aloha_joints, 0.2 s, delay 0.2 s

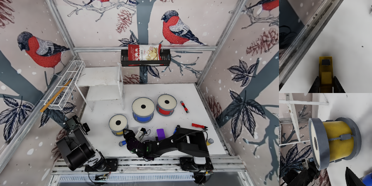R joints 83 112 55 29 42 109, 173 154 106, 74 56 -37, -30 -22 -93, 60. L joints 42 80 27 -3 7 6, 239 495 35, 47 30 -83, 55 -84 1, 21. Camera -124 59 879, 65 -1 -76, -1 -100 0
[0.732, 1.394, 0.479, -0.054, 0.114, 0.109, 0.23, 1.448, 1.954, 0.954, 0.513, 0.733, 1.907, 0.64]

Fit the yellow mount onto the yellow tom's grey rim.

[0.732, 1.374, 0.490, -0.064, 0.114, 0.110, 0.00, 1.448, 1.954, 0.954, 0.513, 0.733, 1.907, 0.64]
